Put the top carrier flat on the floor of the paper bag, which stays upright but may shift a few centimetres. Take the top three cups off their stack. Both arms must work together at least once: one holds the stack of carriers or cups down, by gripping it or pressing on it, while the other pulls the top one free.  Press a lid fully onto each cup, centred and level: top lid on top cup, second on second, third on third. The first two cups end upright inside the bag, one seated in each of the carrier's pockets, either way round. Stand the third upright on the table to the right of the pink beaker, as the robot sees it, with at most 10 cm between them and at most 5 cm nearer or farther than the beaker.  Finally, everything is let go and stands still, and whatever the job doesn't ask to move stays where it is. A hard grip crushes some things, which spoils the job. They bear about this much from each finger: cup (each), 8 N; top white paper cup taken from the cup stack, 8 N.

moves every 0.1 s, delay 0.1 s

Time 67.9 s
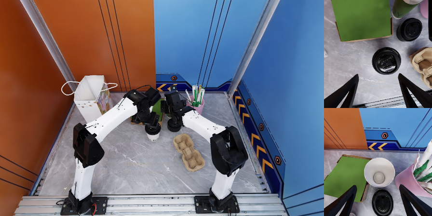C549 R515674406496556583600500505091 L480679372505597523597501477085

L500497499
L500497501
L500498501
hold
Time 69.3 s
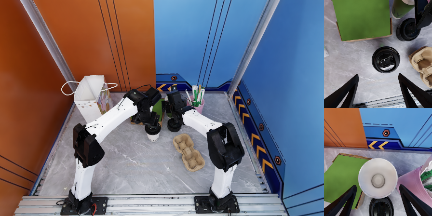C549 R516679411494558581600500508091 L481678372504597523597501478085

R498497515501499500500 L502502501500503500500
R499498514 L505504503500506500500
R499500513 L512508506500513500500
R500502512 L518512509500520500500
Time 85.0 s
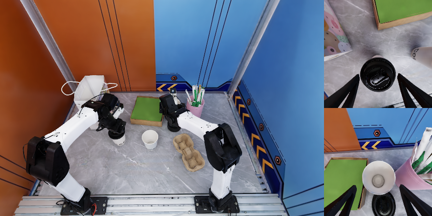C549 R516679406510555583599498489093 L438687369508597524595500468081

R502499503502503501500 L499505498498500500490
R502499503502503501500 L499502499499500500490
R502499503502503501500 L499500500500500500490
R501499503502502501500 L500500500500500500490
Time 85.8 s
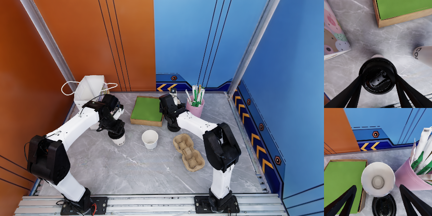C549 R516679407512554583599499487093 L438689369507597522595500468068

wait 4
R499502501501500500500 L500501500
R498504502502500501500 L500502500
R499510503501499500500 L500503500
R500517503 L500503500
R502521505497499498500 L500503500
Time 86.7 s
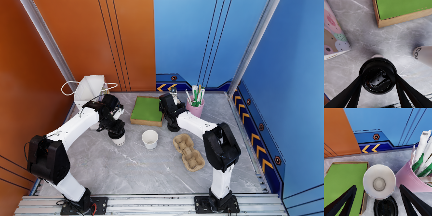C549 R515678409511551585599502486093 L438689369507597522595500468068

R503522507495498497500 L500503499
R503518510495498497500 L500500499
R501510512497497498500 L500496499
R498503513498497499500 L500485499
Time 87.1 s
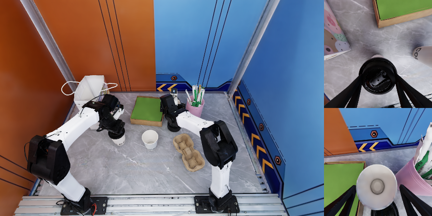C549 R517683412513553584599500484093 L438689369507597523595500468068

R498503512498497499500 L500475499
R497504509498497499500 L500457500
R498507505497497498500 L500444501
R498508501497497498500 L500435500505499499500
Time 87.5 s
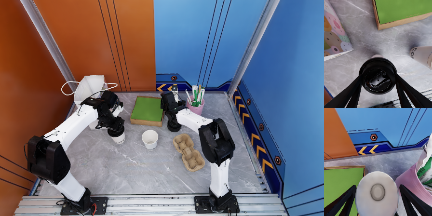C549 R518681416514552585599501484093 L439681370508597524595500468068

R497507500497497498500 L500433497507498499500
R497507499497497499500 L500431496511496498500
R497507499497497499500 L501426497515494496500
R497507499497497499500 L502422499518492495500
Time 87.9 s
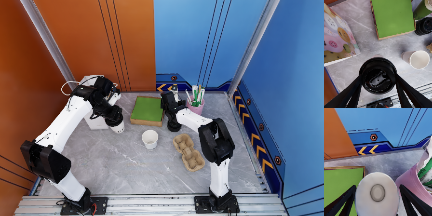C549 R518681416514552585599501483093 L439661373511594534595500469068

R497507499497497499500 L503418499521492494500
R498506499497497499495 L501417500522492494500
R498505499498498499495 L497421501521491494500
R499503499498498499495 L487430504519490495500
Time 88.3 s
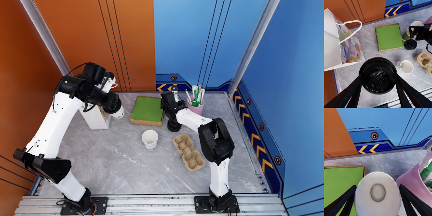C549 R518682416513553584599500485090 L441637376514583554597500475068

R499502499 L481442507516489496500
L468459511512489498500
L456466514510487499500
R501500497498500499500 L443474515509487499500
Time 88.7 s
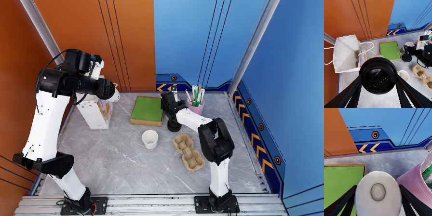C549 R517683416512554584599499487088 L435619380512571569599499484068

R502499495497500498500 L438478516508488500500
R503491494496500497500 L436485515507490500500
R504483493495500497500 L438484517507492500500
R504466493495501497500 L455487514506496500500
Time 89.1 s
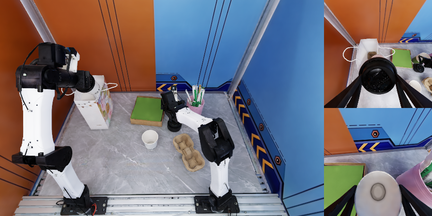C549 R517682416512556582599497487088 L412614385499568574600500502068

R504452493497501498500 L470487512506499500500
R504439494 L490493504503502500500
R504434494501501500500 L501492499503503500500
R503440496503501502500 L505491497503503500500
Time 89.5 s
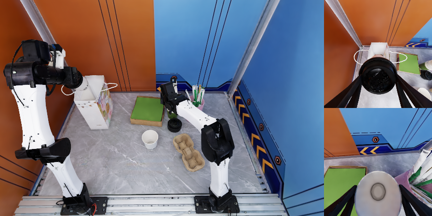C549 R517669417513558581599496487088 L400614390495566575600499507068

R501450499505501503500 L504490497504502500500
R502472497503501501500 L503490497504502500500
R503487496 L502490497504501500500
R503496496 L502484496506501501500
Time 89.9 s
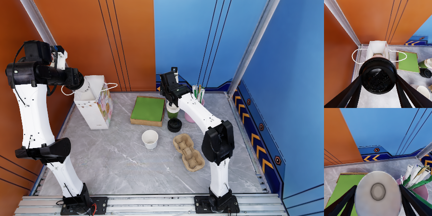C549 R516654418511554583599499487088 L401616390497568573600499505068

R503496497 L501484496506500501500
R502494498 L501486496505500501500
R502494498 L501491498503500500500
R502494498 L500496500
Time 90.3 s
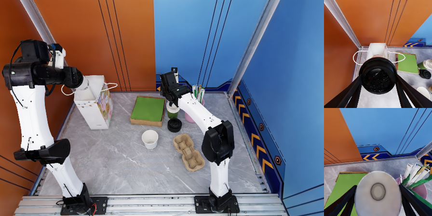C549 R517655417512555583599498487088 L401612389497564577600499505068

R502494498 L500502501
R502494498 L500511503496500499500
R502494498 L499517505494500499500
R502495498 L499516505495500499500
